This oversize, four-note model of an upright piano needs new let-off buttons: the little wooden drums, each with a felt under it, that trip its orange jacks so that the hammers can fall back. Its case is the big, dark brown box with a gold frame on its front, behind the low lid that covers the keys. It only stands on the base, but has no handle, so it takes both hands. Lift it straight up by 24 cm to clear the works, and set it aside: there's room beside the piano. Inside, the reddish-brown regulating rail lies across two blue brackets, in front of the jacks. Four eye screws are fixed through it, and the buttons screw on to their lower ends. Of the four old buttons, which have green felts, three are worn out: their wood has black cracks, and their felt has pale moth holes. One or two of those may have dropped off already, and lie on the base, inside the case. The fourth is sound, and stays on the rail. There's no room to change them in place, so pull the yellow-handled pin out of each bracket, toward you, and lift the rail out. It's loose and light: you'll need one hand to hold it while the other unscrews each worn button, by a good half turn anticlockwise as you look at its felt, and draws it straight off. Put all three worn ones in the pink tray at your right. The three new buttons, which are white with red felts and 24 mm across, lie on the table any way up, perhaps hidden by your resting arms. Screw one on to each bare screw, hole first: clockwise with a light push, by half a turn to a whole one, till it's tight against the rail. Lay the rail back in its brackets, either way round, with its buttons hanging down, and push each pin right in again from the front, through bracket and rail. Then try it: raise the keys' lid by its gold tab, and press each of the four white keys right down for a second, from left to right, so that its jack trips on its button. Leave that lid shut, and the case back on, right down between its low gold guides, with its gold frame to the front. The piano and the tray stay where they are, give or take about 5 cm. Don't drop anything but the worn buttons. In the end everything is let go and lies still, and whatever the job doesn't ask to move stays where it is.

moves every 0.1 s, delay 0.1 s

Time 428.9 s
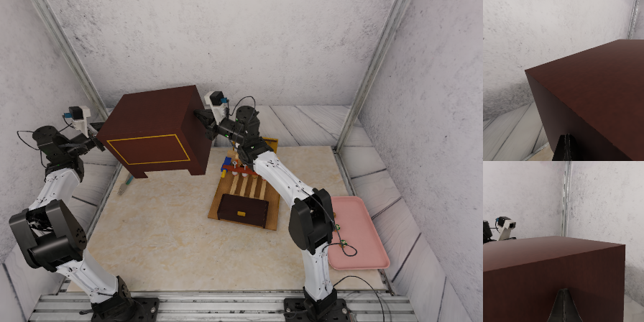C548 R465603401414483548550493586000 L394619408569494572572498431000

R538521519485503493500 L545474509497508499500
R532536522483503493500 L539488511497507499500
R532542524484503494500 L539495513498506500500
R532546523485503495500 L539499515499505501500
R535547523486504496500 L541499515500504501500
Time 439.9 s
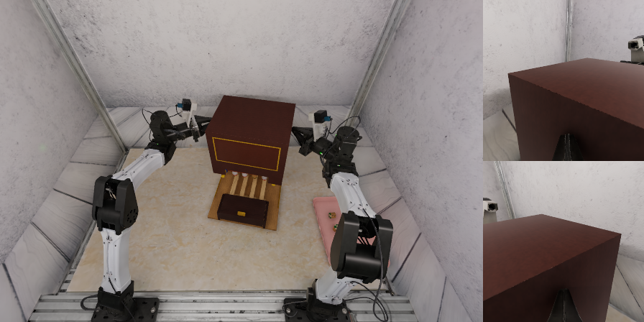C548 R544629402434500575575505566000 L475632420594490534533494406000

R490512504498496500500 L501505499
R490508502498496500500 L501506499
R490506501499496500500 L501506499
R490506501499496500500 L501506499
R490506501499496500500 L501507499
R490506501499496500500 L501507499
R490506501499496500500 L501507499
R490506501499496500500 L501507499
R490506501499496500500 L501507499
R490506501499496500500 L501507499
R490506501499496500500 L501507499
R490506501499496500500 L501507499
R490506501499496500500 L501507499
R489517502497495500500 L500517497498501500500
R489530503495494500500 L499527494497500500500
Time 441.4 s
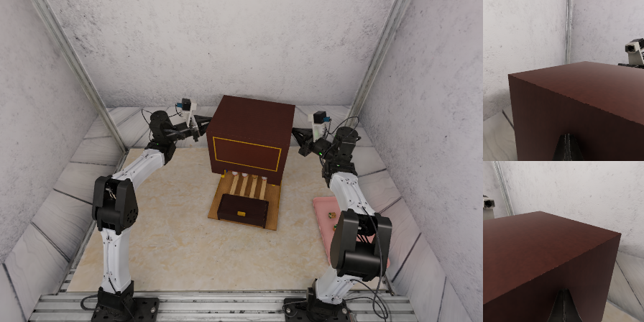C548 R544631403434501575575506566000 L474631420594489533533495406000

R489539502495494500500 L499541494495499500500
R488545500495493499500 L498545496495499500500
R488543497497493499500 L499543499497499499500
R488538496499493499500 L500540501499498499500
R487534494500493500500 L500543504
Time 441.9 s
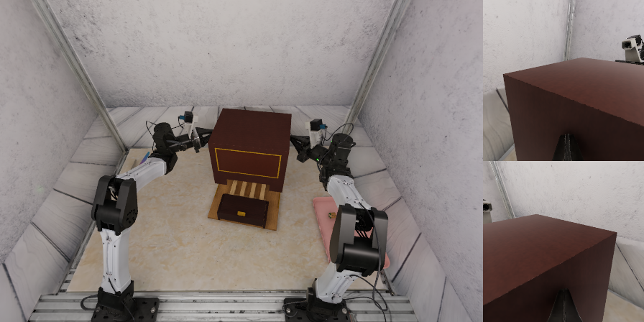C548 R544643404434505575575509565000 L474645418594492534533489406000

R487524495500493500500 L501539506
R487524494501493500500 L501543507497498501500
R487525494501493500500 L501545506496499501500
R487529493500493500500 L500546505496499501500
R487527494499493500500 L500544505496498501500
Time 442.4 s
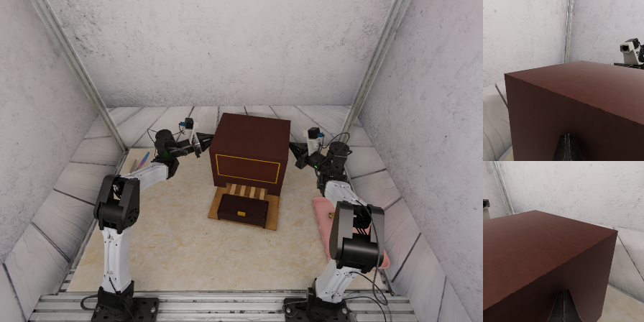C548 R544651404434505575575509565000 L474652418594491534533491406000

R487518494500493500500 L500539504496499501500
R487512494500493500500 L500530504496499501500
R487506494501493500500 L500522504498499500500
R487506494501493500500 L500519504
R487505494501493500500 L500517504498498500500
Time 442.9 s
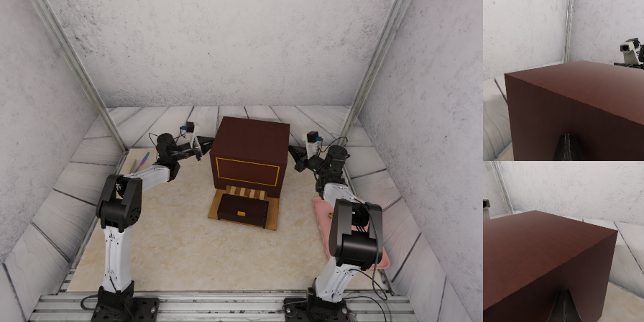C548 R544653404434504575575509565000 L474654417594490534533492406000

R487505494501493500500 L500515504
R487504494500493500500 L500513504498498500500
R487503494500493500500 L500510504
R487503495500493500500 L500509504499499500500
R487503495500493500500 L500509504
R487503495500493500500 L500510504
R487503495500493500500 L500509504
R487503494500493500500 L500510504
R487503495500493500500 L500510504
R487503495500493500500 L500509504
R487503495500493500500 L500509504
R487503495500493500500 L500510504
R487503495500493500500 L500510504
R487503495500493500500 L500510504
R487503494500493500500 L500510504
R487503495500493500500 L500509504
R487503495500493500500 L500510504
R486510491500494500500 L500525503497499500500
R485516487500494499500 L499540503495500500500
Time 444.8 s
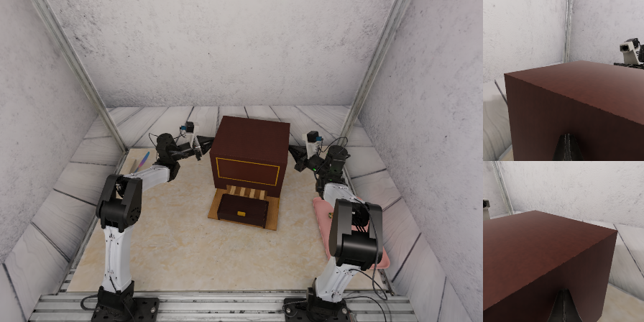C548 R544652404434504575575508565000 L474654417594490534533492406000

R484520485500495499500 L499548503494500501500
R484529486498495499500 L499558502493500501500
R484532489499495499500 L499561500492500501500
R485532491501495499500 L499558498494500501500
R486535492501495499500 L499553498496500500500
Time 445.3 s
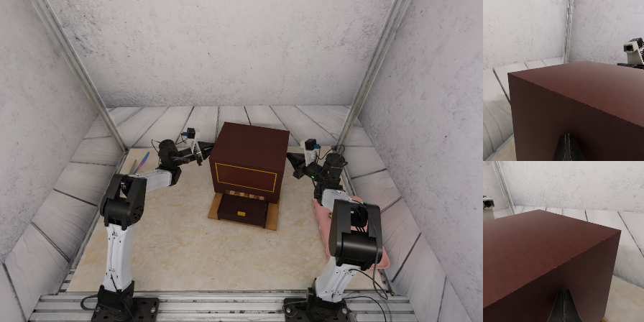C548 R543661400434506575575509565000 L474665417594491534533490406000

R486528494500495500500 L499542498497500500500
R486524493501495500500 L499540498497500500500
R486521492501495500500 L499539497497500501500
R486523491500495500500 L499540497496500501500
R486522491498494500500 L499539497495500501500
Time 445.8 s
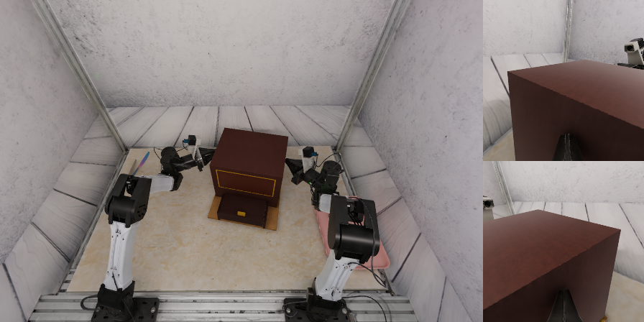C548 R543668400435504576576507565000 L473670417594489533533492406000

R486520492497494501500 L499539498494500501500
R486519492496494501500 L499537499493500502500
R486516493497494501500 L499532499493500502500
R486515493497494501500 L499529500494500502500
R486514494497494501500 L499526500494500501500
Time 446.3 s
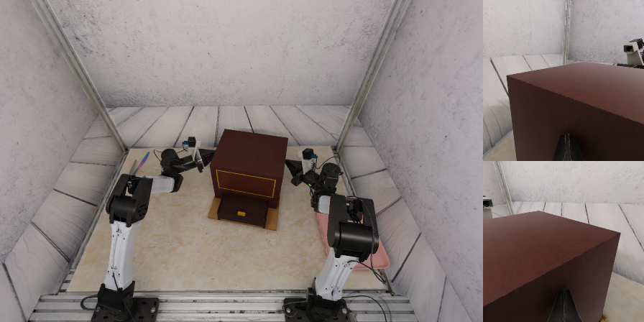C548 R543669400435503576576505565000 L473671416594488533533493406000

R486513494497494501500 L500523500495500501500
R486512495497494500500 L499520501495500501500
R486511495497494500500 L500518501496500501500
R486511495497494500500 L500518501496500501500
R486511495497494501500 L500518501496500501500
R486511495497494501500 L500518501496500501500
R486511495497494501500 L500518501496500501500
R486511495497494500500 L500518501496500501500
R486511495497494500500 L500518501496500501500
R486511495497494501500 L500518501496500501500
R486511495497494501500 L499518501496500501500
R486511495497494501500 L499518501496500501500
R486511495497494500500 L500518501496500501500
R486511495497494500500 L500518501496500501500
R486511495497494500500 L500518501496500501500
R486511495497494501500 L500518501496500501500
R499511492497494501500 L495518502496500501500
R511511489497494501500 L490518503496500501500
R517510491497496501500 L484512504497500501500
R524509494497500501500 L477507506498500500500
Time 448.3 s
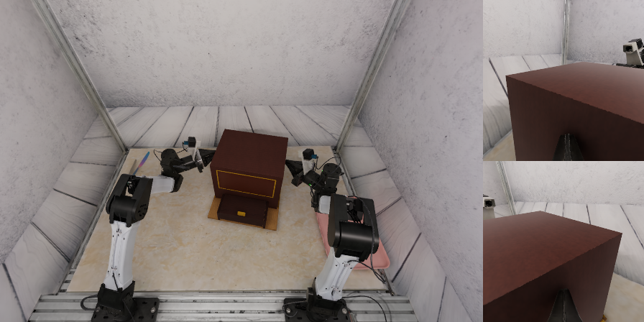C548 R543668398432503573573505568000 L474671415594488531530494405000

R530507500497505501500 L470501511499498500500
R536506504497509501500 L463497514500496499500
R538509492495515499523 L456501510498489503518
R539512479493520497523 L451506505496483506518
R536514470492522496515 L451509501494480508511
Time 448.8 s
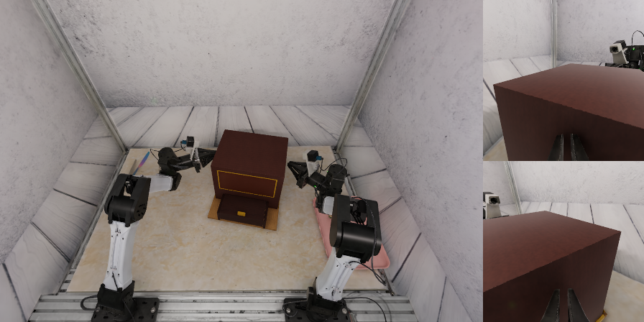C548 R546669393432504573573507568022 L471668411596490524524495403017

R536514468492524494525 L451510500495477509518
R539518469491526493524 L447518504493473511518
R540524471489526493513 L445526508491472511510
R540526470488527493524 L444529509491471512518
R539527472488526494524 L445530510491471512518
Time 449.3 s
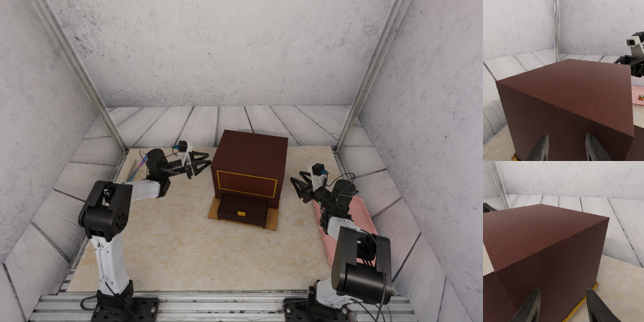C548 R550667378446511583584502554057 L465664401594499534534499406042

R537529473487524495513 L447531509491472511510
R535528478488522496500 L450530511491474510500
R531527488489518497500 L451530512492475510518
R528526495490515498500 L452530512491476510518
R526524499491513499500 L452529512492477509510
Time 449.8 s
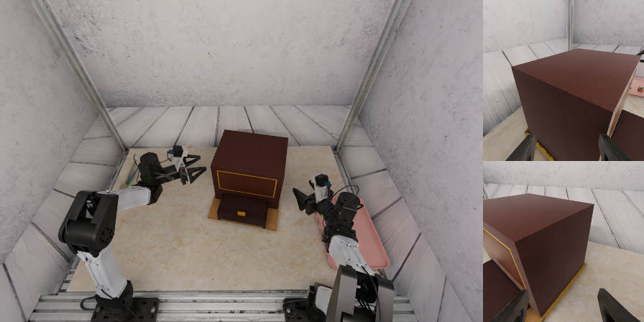C548 R554670370458517589590501543070 L459666396588508546546500411069

R525521500493512499500 L454528512492479508500
R524518500494511500500 L455528512492479508500
R523517500494511500500 L456529512492480508500
R519515500495509500500 L457528511492480508500
R511511500496506500500 L457527511493481507500
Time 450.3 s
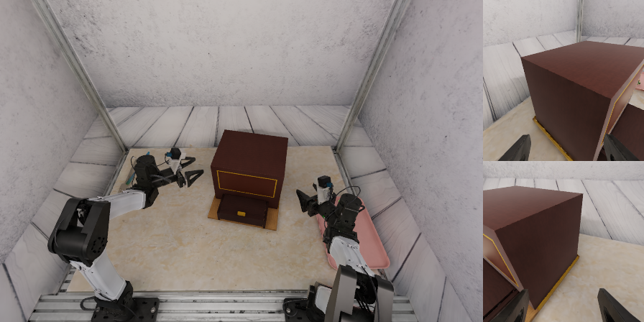C548 R558673369465522591593502535070 L456666395584513552553501415069

R506507500498503500500 L459527512493482506500
R502503500 L460527514493483505500
L462526515494484505500
L463525515494484505500
R499498500 L463525515494484505500
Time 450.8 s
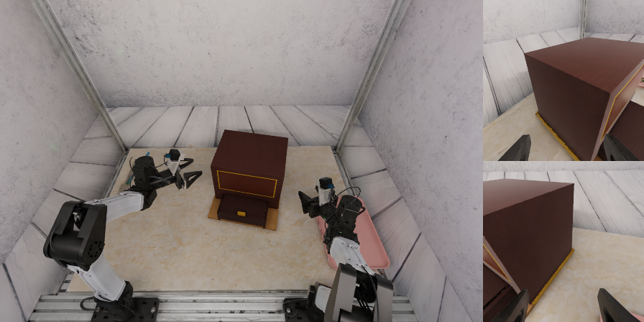C548 R560675369468524592595503532070 L455667394583515554555501416069

R499498500 L463524515494484504500
R499498500 L468520513495487504500
R499498500 L479513510497490503500
R499498500 L491507506499495502500
R500498500 L497505503
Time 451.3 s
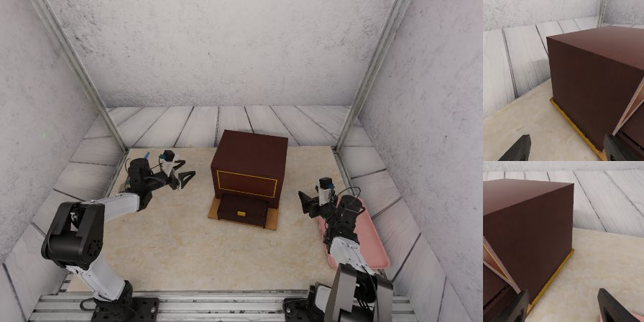C548 R560675369468524592595503532070 L446672397574521564565500424069

R500498500 L499503501
L500503500
L501502500
hold
hold
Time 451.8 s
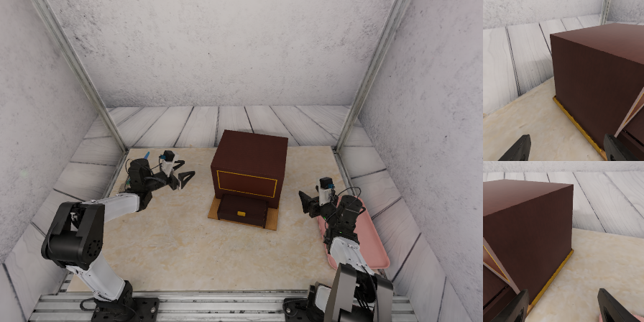C548 R560675369468524592595503532070 L445673398574521564566500425069

hold
hold
hold
hold
hold
hold
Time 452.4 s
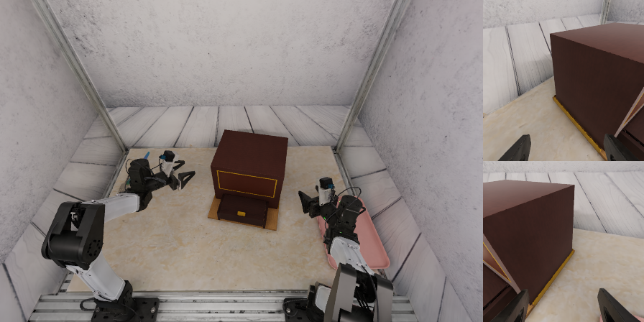C548 R560675369467523592594503533070 L445673398574521564566500425069

hold
hold
hold
hold
hold
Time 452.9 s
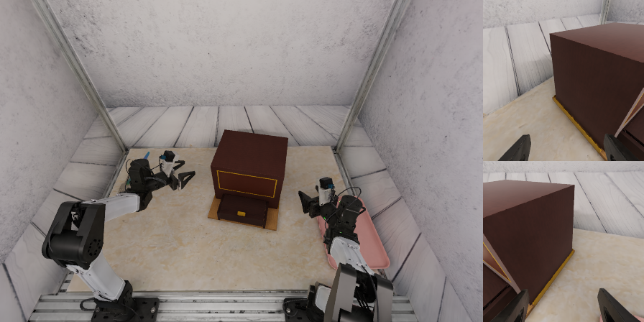C548 R560675369467523592594503533070 L445673398574521564566500425069

done
